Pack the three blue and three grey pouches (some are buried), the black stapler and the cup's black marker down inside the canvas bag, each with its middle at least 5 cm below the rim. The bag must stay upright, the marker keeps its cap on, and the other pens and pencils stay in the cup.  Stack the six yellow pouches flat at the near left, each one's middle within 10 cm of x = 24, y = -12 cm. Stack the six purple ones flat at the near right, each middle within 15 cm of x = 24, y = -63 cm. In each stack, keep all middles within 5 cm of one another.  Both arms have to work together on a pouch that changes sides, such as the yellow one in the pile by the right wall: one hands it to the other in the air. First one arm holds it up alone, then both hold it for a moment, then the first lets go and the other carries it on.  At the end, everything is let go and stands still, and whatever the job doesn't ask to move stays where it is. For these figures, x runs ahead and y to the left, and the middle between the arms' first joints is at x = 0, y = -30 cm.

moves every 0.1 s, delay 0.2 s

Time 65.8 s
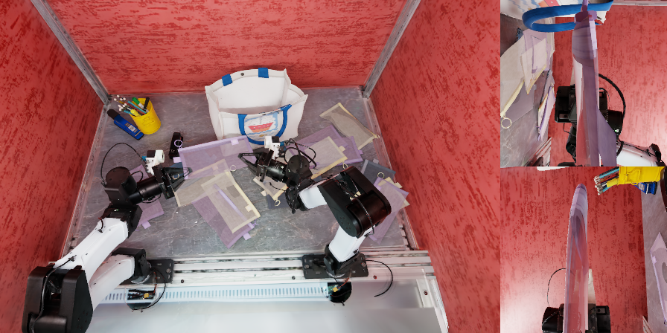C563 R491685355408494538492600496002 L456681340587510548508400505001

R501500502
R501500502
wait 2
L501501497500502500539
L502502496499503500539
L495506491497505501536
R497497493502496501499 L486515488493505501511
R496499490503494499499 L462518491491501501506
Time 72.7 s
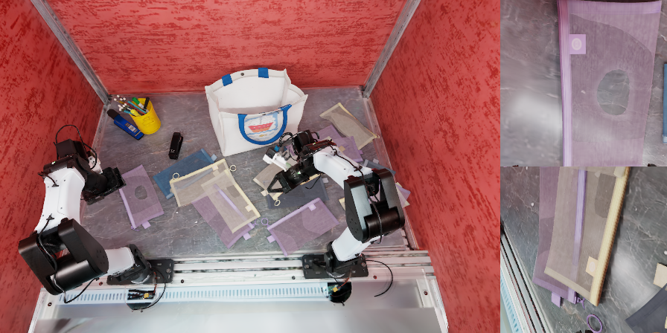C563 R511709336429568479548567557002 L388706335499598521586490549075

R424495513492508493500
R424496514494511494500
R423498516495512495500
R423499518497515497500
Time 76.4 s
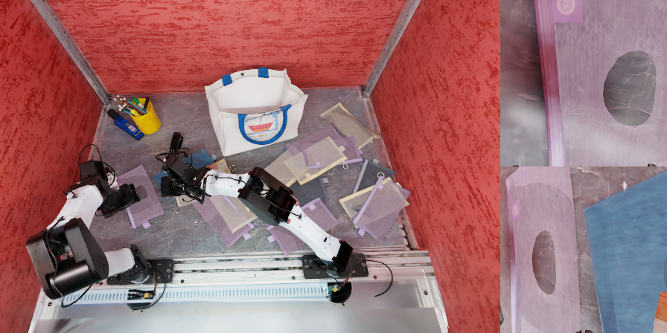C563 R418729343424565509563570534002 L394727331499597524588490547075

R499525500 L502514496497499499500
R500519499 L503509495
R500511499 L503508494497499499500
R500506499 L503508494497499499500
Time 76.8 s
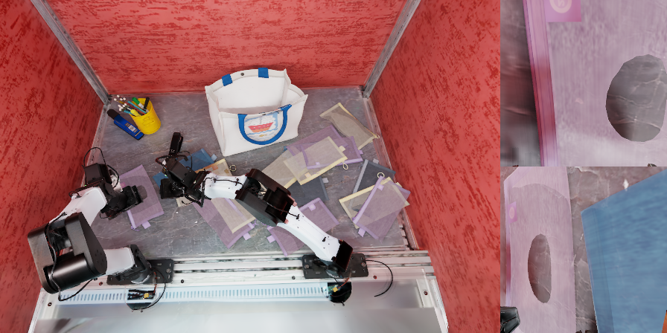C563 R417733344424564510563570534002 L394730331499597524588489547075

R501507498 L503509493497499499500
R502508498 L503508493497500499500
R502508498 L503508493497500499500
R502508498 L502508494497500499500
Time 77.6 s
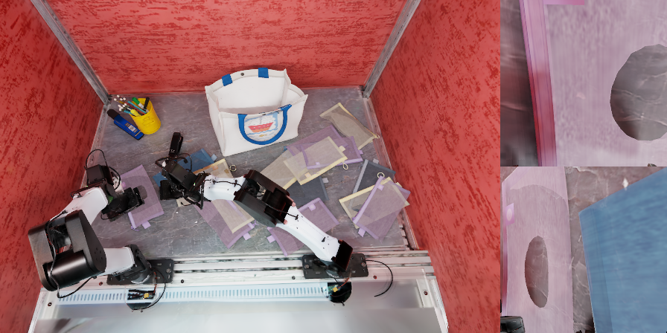C563 R416733344423563512563570534002 L395732330500598522588490547075

R503506499
R503506499
R503506499
R503505499
R503506499
R503506499
R503506499
R503505499
R503505499
R503505499
R503505499
R503505499 L500502500
R503505499 L500506500
R503505499 L500507500
R503505499 L499507500
R503505499 L507505504
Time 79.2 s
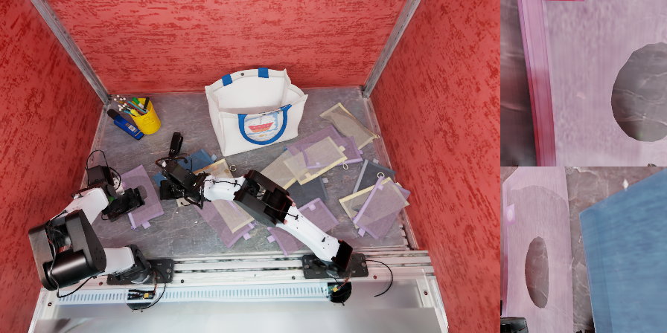C563 R416733344423563512563570534002 L395733330500598522588490547075

R503505499 L513502506
R503505499 L513502506
R503505499 L514501505
R503505499 L512503504
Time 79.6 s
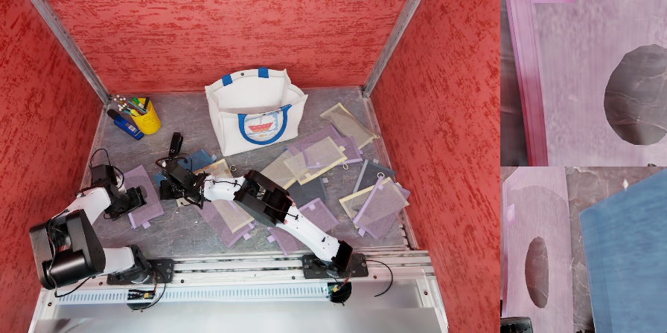C563 R416733344423563512563570534002 L397733331498598522588492546075

R503505499 L513503504
R503505499 L511502504500499497500
R503505499 L511502504500499496500
R503505499 L512501504500499495500
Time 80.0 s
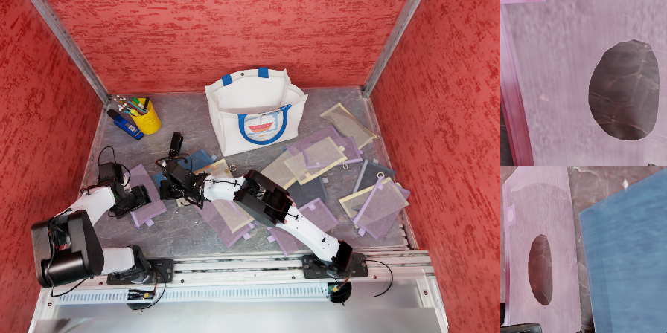C563 R416733344423563512563570534002 L399733332497597522588492546075

R503505499 L514501505501500495500
R503505499 L515500505501500494500
R503505499 L513500504501500494500
R503505499 L513501504501501494500
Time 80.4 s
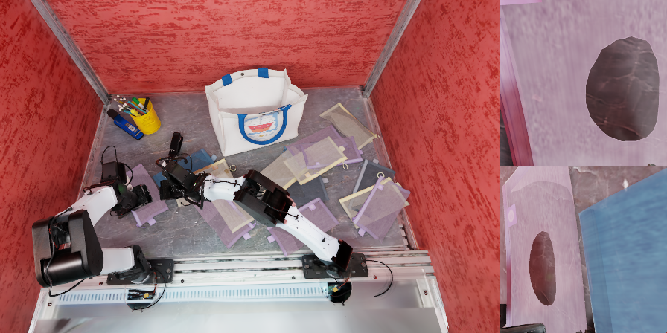C563 R416733344423563512563570534002 L400733333495597522587493548075

R503505499 L513501504501502494500
R503505499 L513501504501502493500
R503505499 L500500500500500500500
R503505499
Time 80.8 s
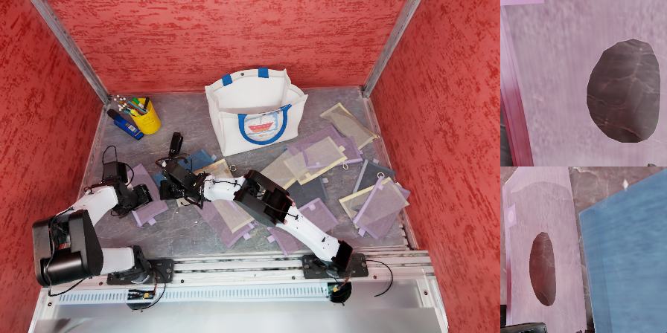C563 R416733344423563512563570534002 L400733333495597522587493549075

R503505499
R503505499
R503505499
R503505499
R503505499
R503505499
R503505499
R503505499
R503505499
R503505499
R503505499 L504498502501501499500
R503505499 L507496504501502498500
R503505499 L507494505505503498500
R503505499 L507491506510503498500
R503505499 L507489507513504497500
R503505499 L508487508515504497500
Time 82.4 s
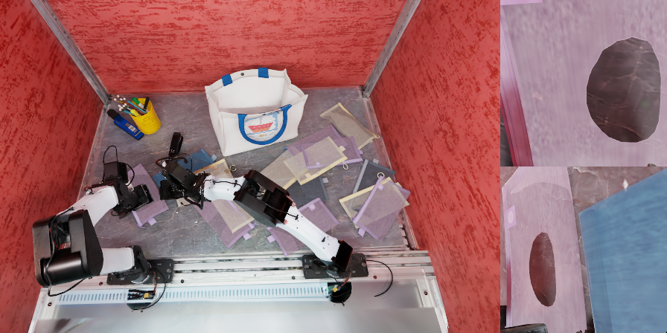C563 R416733344423563512563570534002 L400733333494597522587494549075

R503505499 L506485512518502495500
R503505499 L505484513521500494500
R503505499 L505483513522499492494
R503505499 L506482512522499492494
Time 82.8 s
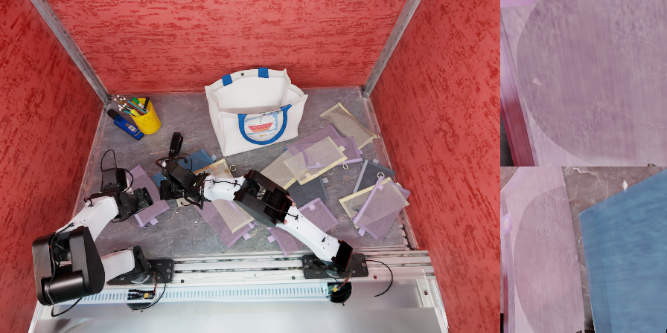C563 R416733344423563513563570534002 L401732331495595532587488548075

R503505499 L506482512520498490492
R503505498 L507482512518499487495
R502505498498499498500 L508482513517500485493
R502505498498499498500 L509482513518501484495
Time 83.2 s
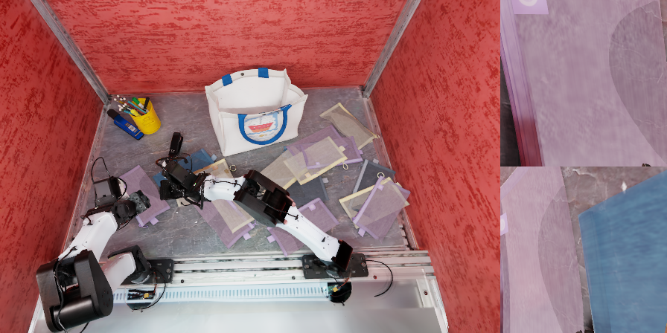C563 R416733344423563513563570534002 L401729331497589546583477550068

R502505498498499498500 L511481512518505485493
R502505497498499498500 L513480512519510485495
R502505497498499498500 L513480512519512486494
R502505496498498498500 L513480511519514486500
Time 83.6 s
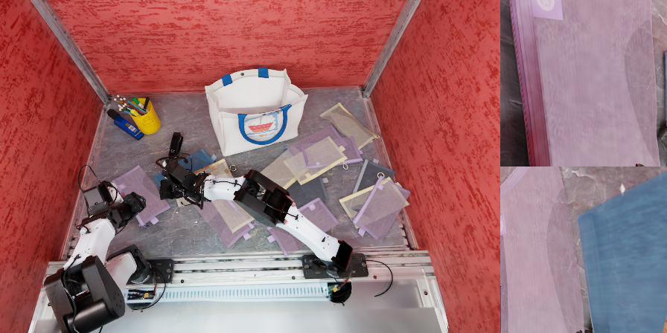C563 R416733345423563513563570534002 L400728331504584555577462552060

R502505495498498498500 L514480510518514488493
R501505494498498498500 L515481510517514489495
R501505494498498498500 L516483509516514489493
R500505493497497498500 L516484507515513487495
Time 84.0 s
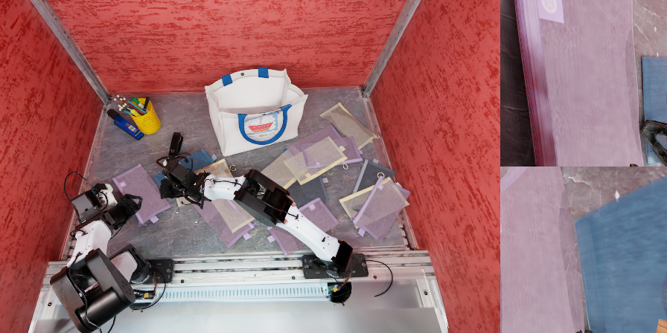C563 R417733346424563515564570534002 L399726331515575564573448544052

R500505491497497498500 L518486505510511485489
R500505491497497498500 L520486504506509482491
R500505490497497498500 L522484505500511482479
R499505488497496498500 L523482504497513482483
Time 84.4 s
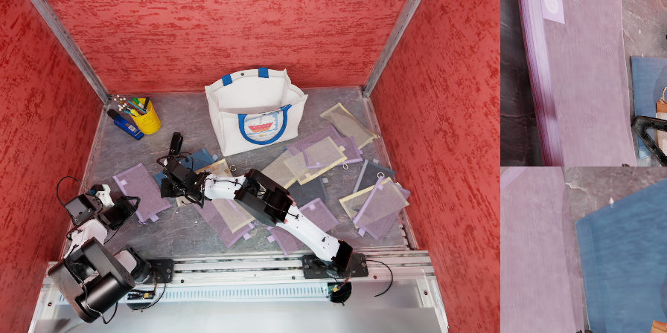C563 R417733347424563516564569533002 L399726331522572566571442540043

R498505485496496498500 L521481505496513482467
R498505485496495498500 L509485504494509487475
R498505485496495498500 L502488505497506494491
R497504485497495499500 L497501498496504503500
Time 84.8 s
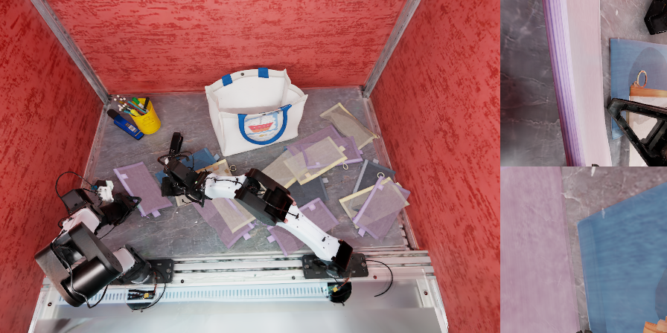C563 R418733348424563517565569533001 L405719335544565562559427534003

R497504486497495499500 L498502496498503506500
R497504486497496499500 L497501497498503506500
R498504486497496499500 L497502497498502506498
R498505486497496498500 L496502497498502506498
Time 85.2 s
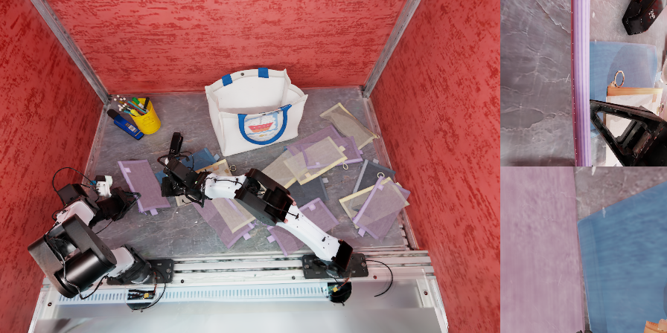C563 R418733348424563517564569533001 L405719336546565560558427535003

R498505486497496498500 L496502497498502506498
R498505486497496498500 L496502497498502506498
R498505486497496499500 L496502497498502506498
R497504486497496499500 L496502497499502506498
R498505486497495498500 L497502498499502505498
R498505486497496498500 L497502498499501504498
R498505486497496498500 L497503499499500503498
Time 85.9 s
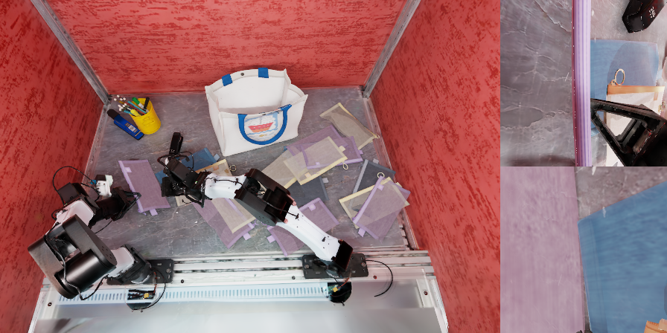C563 R418733348424563517564569533001 L405718336546566559560428534003

R497504486497496499500 L497503499
R498504486497496499500 L497503499
R498505487497496499500 L497503499
R503500487496495498500 L496503496498500501498
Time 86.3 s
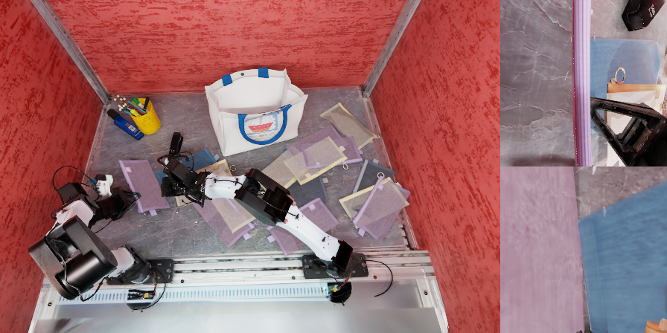C563 R417733348424563517564569533001 L405718335546567559561428534003

R508495489496495497500 L495504492
R514483491495495497500 L496497490497501500498
R519470494496495497500 L498491489496500498498
R523455501497497497505 L495477493495498498498
R521440507499498500505 L492463497496495498498
R522424511501503504540 L500460504499490504498
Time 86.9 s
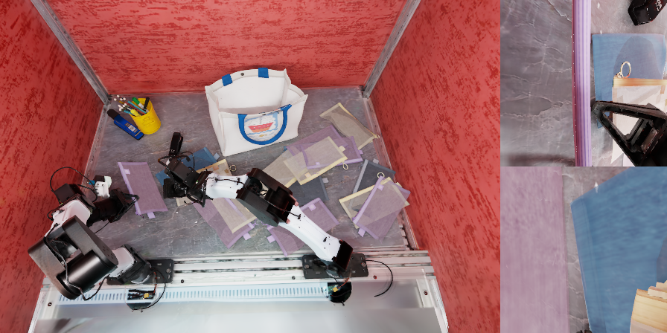C563 R421733344427567512567567532001 L403718333545570556564431535003

R521408512504507509540 L513463510503487509498
R527394507506510511540 L531462513511483508498
R531387504507514513539 L540462515516479504498
R537385501509517515529 L543460519523476493498
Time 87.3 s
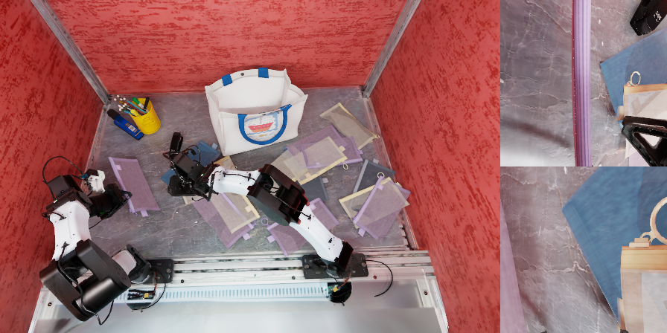C563 R432725343434574509573563526046 L403708333529578556574445538002

R540385499511518516510 L543456524529476485498
R544391495512520518500 L544456525531477474498
R545395492513521519500 L547455524532480467498
R548400486515523522500 L548455520530482462498
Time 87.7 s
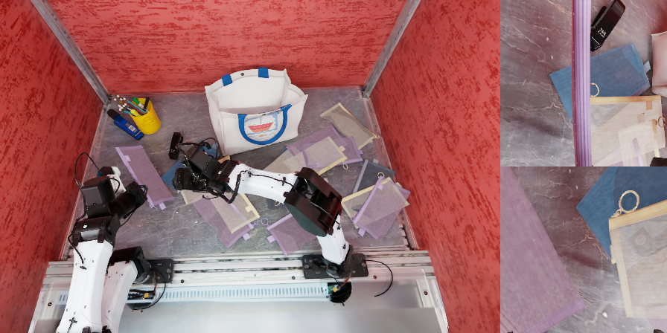C563 R447703340434572521575564517079 L419699335517565574576444532002

R549400485517524525500 L550454516529484458498
R553402483519527531500 L552454507526485455498
R554400483521529537500 L553455499523486452498
R559404479520531545500 L557459490516490452498
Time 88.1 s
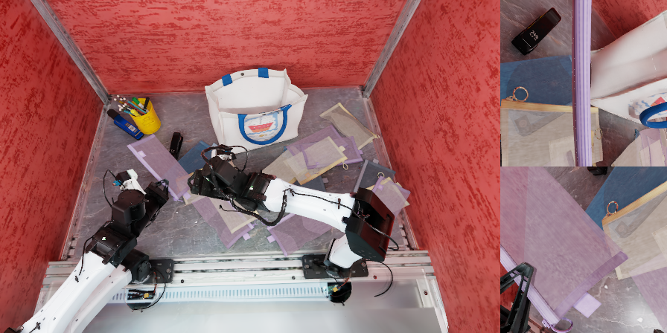C563 R464685330434564540572568510079 L437693337523540589561423520002

R563407478519532552500 L558462484511492451498
R565426477512533558500 L558467482506497455498
R567441477505533562500 L558471482502500459498
R558470482496530560500 L548474487499502465498
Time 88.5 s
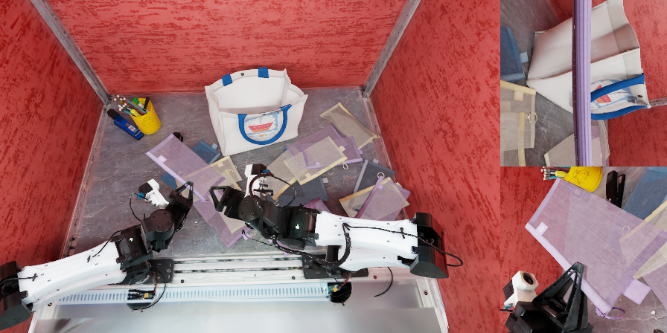C563 R484670315431532565550586511079 L460688331530519593536407508002

R550491487489528558500 L544474490498504470498
R534503497487524549500 L531475494498505474498
R521506500486521542500 L522483496498506481498
R507499503488514533500 L516487497498506484498
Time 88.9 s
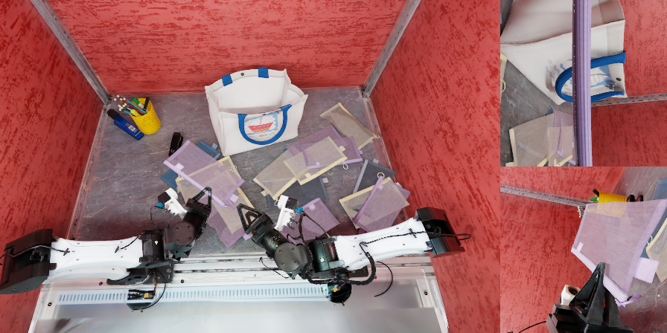C563 R496676306436510576521598505079 L470687328531515594523403507002

R500494502490509528500 L515489497497506486498
R490484511492503524500 L515490497497507487498
R482477520494499520500 L515491497497507488498
R477474531496499518500 L516491496497507488498
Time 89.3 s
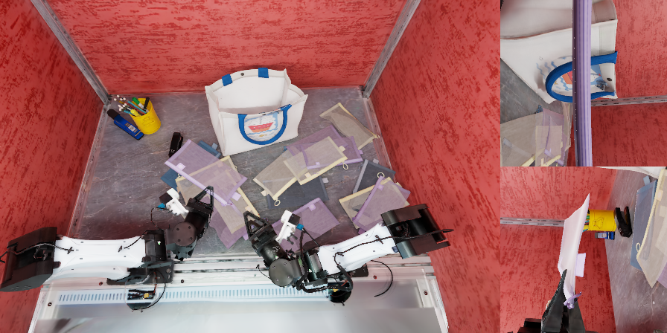C563 R497688306445507583509600498079 L471685328530512594519402507002

R472472534497497517500 L515492496497507490498
R469468532499496517489 L513494497498507492498
R470464529500496517489 L510498497498506496498
R476462522501497516473 L506500498499504498498
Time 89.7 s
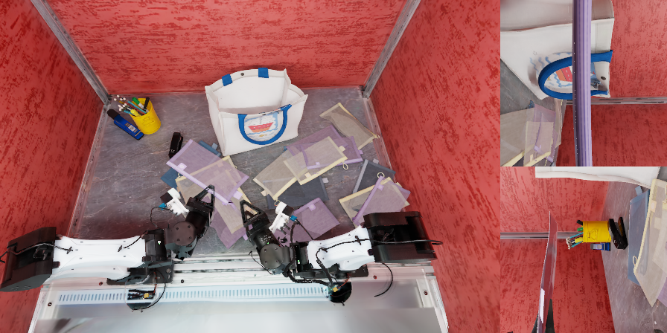C563 R493692318449511586509599493075 L473683328534511594510401508002

R481462517502498515479 L503501499
R485464510502498514460 L507500496500504500498
R488465505503498514460 L503500498
R491464502503498514466
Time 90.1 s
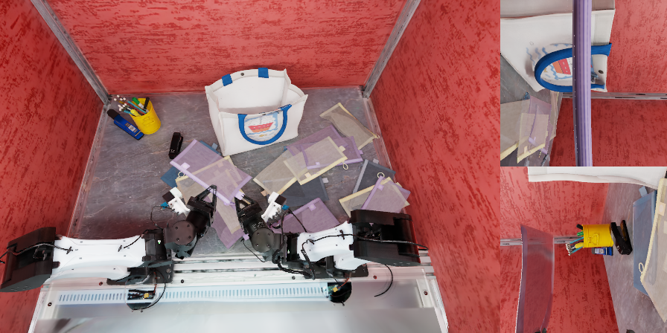C563 R489692324450511586507599491041 L475683327536511592508401509002

R492463503503498514486 L497501501
R492463503503498514500 L497500501
R493463503503499514500 L497500501
R494465502503499514500 L498501501
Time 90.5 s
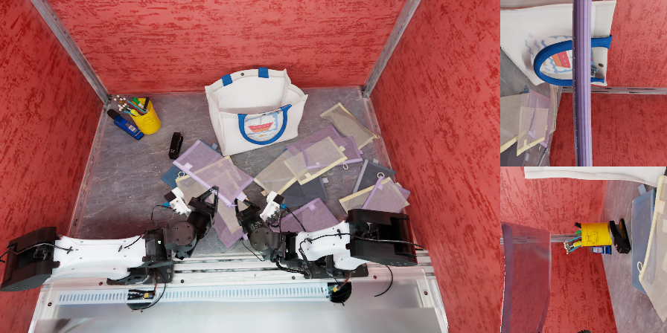C563 R489692324449511585507599491000 L476683327538511592508401509002

R497473501502499511500 L498501501
R499485501501500506500 L498501501
R499489501501500505500 L498504501
R499491500501500504500 L498505500500500504498
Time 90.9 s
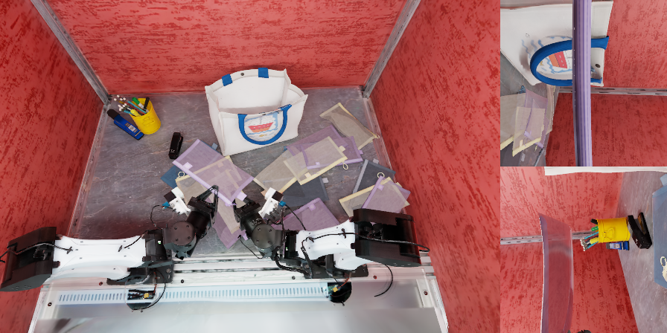C563 R487685324447505585499600493000 L476681327538510592506400508003

R499493500500500504500 L498506500499500504498
R499494500500500503500 L499507500499500504498
R499494500500500503500 L499507500499500504498
R499494500500500503500 L499507500499500504498
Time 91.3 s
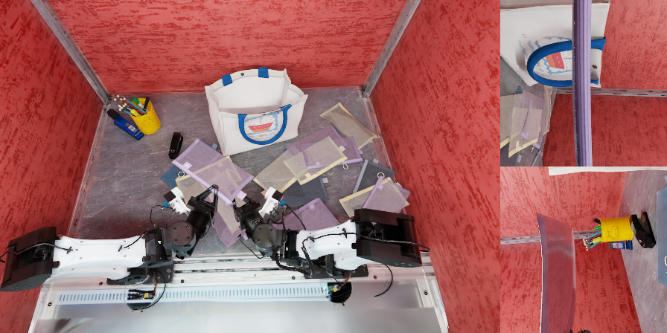C563 R487684325447505585498600494000 L475681327538509592505400508003

R499494500500500503500 L499506500499500503498
R499495500500500503500 L499506500499500503498
R499495500500500503500 L499506500
R499495500 L499506500
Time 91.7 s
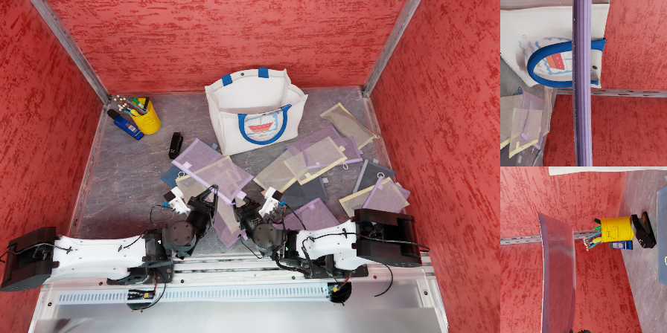C563 R487684325447505585498600494000 L475681327537509592505400508003

R499495500 L499506500
R500495500 L499506499
R500496500 L499506500
R506497495500502502500 L499506500
R512497490500504502500 L499505500
R520498482500505501500 L500506499
R526502474500505499500 L499508499500501504498
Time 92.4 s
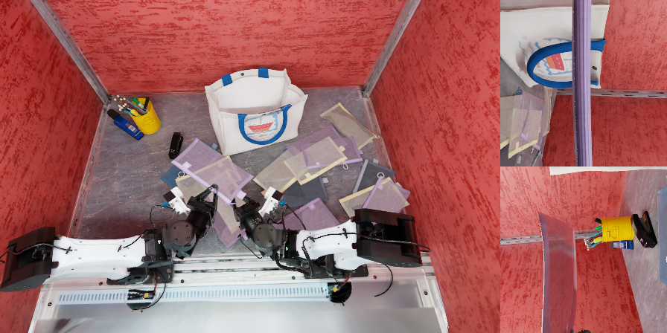C563 R487684324447504585497600494000 L475680327537509592505400508003

R528507471500503498540 L499510499500501505498
R527511473500503496540 L499511499500501506498
R521522482500503490540 L501502500
R515537490501502482540 L503484501502500491498
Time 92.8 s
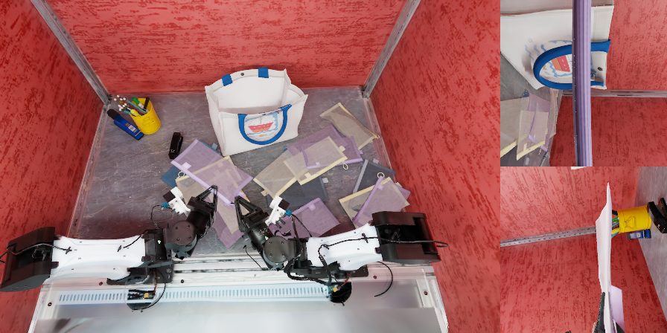C563 R491675315446497584483598493026 L475684327536513592513401509003

R510543497502502479534 L503480501502500488498
R508544499503502477515 L503480501502500488498
R507543500503502477500 L503481501502500489498
R506543500503501477500 L503484501501499491498
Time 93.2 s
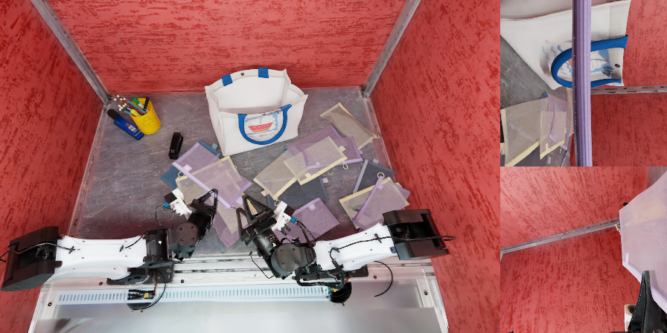C563 R494671311447494585476597491079 L475687327537516592518402510003

R506542500503501477500 L502489500501499493498
R505542500503501477500 L501492501500499495498
R504538500503501479500 L500494501500499496498
R503528500503501483500 L500496501
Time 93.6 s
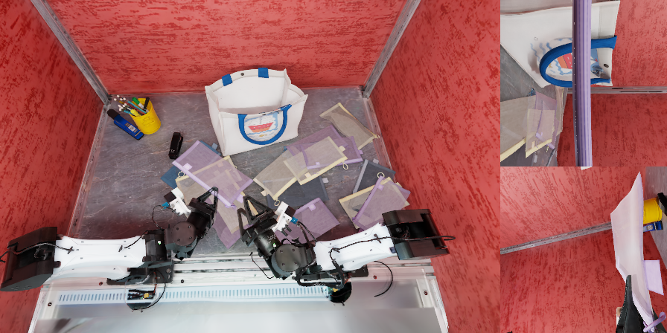C563 R495675311447497585481598492080 L475684327538512592511401508003

R502518500502500488500
R502511500501500492500
R501506500501500495500
R501503500501500497500
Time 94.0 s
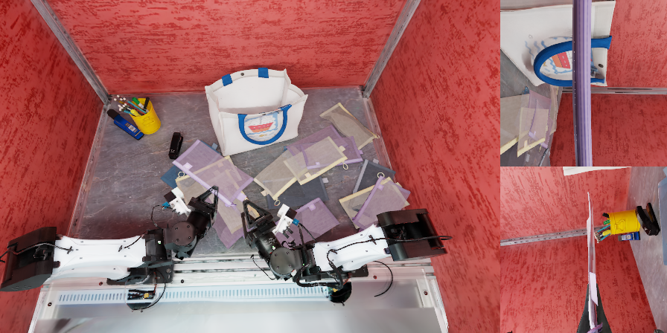C563 R495681311448501585491599493080 L475683327538511592508401508003

hold
hold
hold
hold
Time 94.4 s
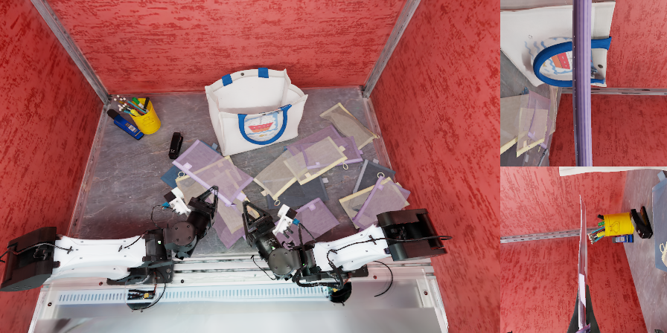C563 R496682311448503585495600494080 L475683327538511592508401508003

R490497515500497501500
R480496531500494502500
R476496538500495502500
R472493533500494504500
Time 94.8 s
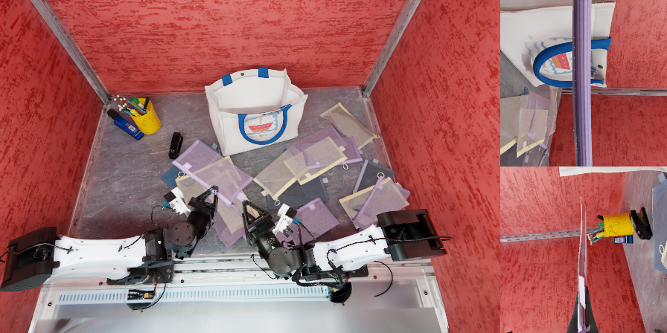C563 R495683313448503586497600494080 L475683327538511592508401508003

R470488524500494506484
R472487522501495506484
R479487518501497506475
R484488514501498505483
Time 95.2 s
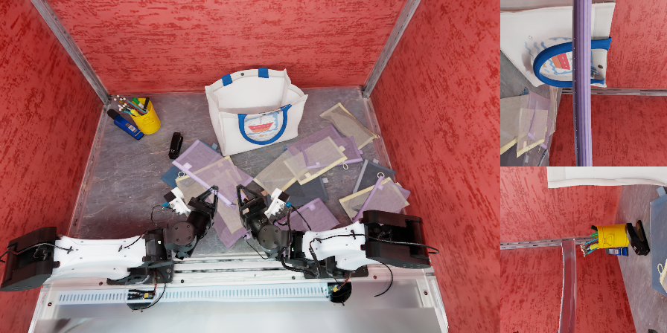C563 R490686326449506586500600493065 L475683327538511592508401509003

R488487508501497506460
R490488505501497506460
R492489502501498505467
R492490502501498504488
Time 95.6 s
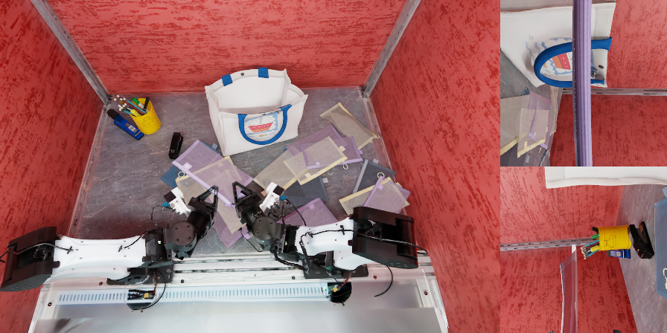C563 R488685330449505586499600493023 L475683327538511592509401509003

R493493502
R493495501
R494496501
R494497501 L502501499
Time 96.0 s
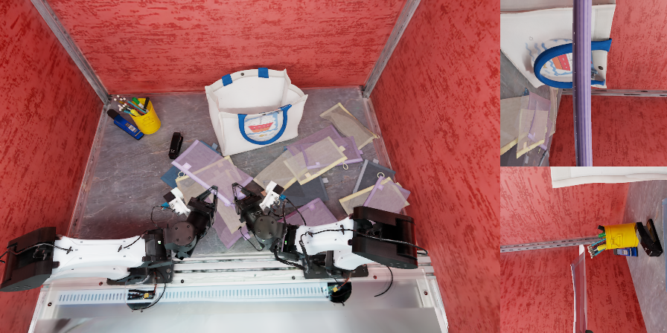C563 R488684330449503586495600493002 L475683327537511592508401509003

R495497500 L502502499
R496497499 L502502499
R497498499 L503502499
R498498499 L503502499
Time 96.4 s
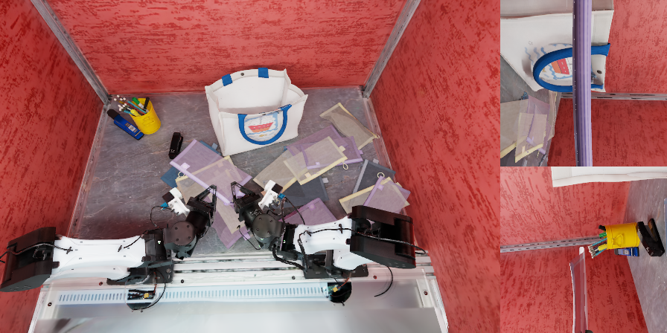C563 R487683331449503586495600494002 L474682327535511593507401508003

R498498499 L503502499
R498499499 L503502498
L504503498
L502504499499501502538
L501505499499501503538
L492505493499499504535
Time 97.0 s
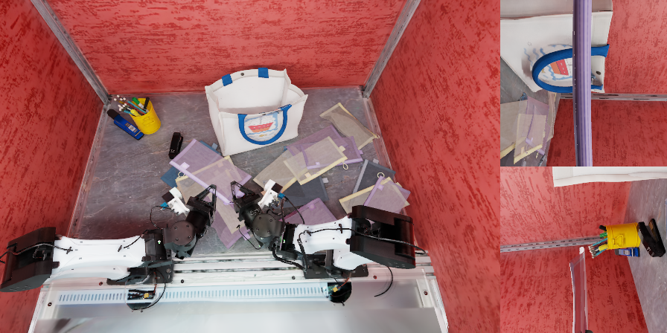C563 R486683331448503586496600494002 L474682328536511593508401508014

R504501500 L483504488500496504511
R505501501498502502499 L474502481500494503506
R505501501498502502499 L466503479500492503500
R501505499498499500499 L464506478500491503500
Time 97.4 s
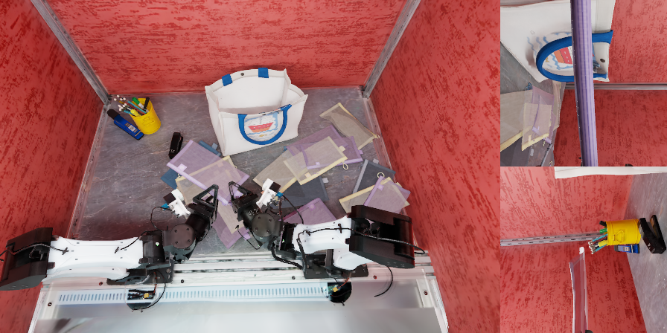C563 R485682330447503585497600495002 L475681323541511591510401508049

R498507497499497497499 L465507478500492503500
R502514493500487486499 L473509488501493502500
R507520490501477475499 L481508498501493501500
R519523488503469467499 L487513503500495505500
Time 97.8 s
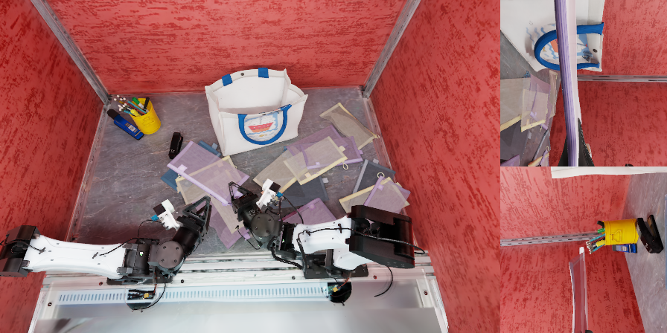C563 R485684330446504584499600494002 L471679314544511589508401508049

R526526487505464462499 L493518502500499509500
R531530485506462460499 L489536511493503523540
R534534482507460459499 L484550521487507535540
R539534479506460462499 L475550528482506541524
